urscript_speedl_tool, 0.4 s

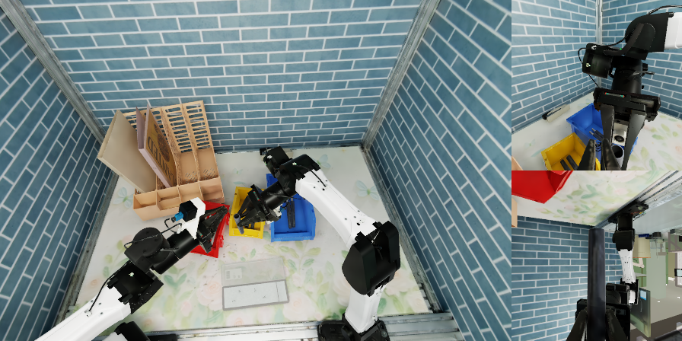R -54 628 321, -81 45 -38, 43 1 -90, 14. L -96 567 314, 74 -1 68, 68 0 -74, 4. Camera 888, -2 79 62, 100 2 0

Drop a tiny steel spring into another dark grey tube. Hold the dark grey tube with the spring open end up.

speedl(in_tool([-0.003, -0.001, -0.001, 0.00, 0.00, -0.01]), a=5) # right
rq_move(255) # right
speedl(in_tool([-0.002, 0.011, 0.012, 0.03, 0.03, -0.01]), a=5) # left
rq_move(252) # left
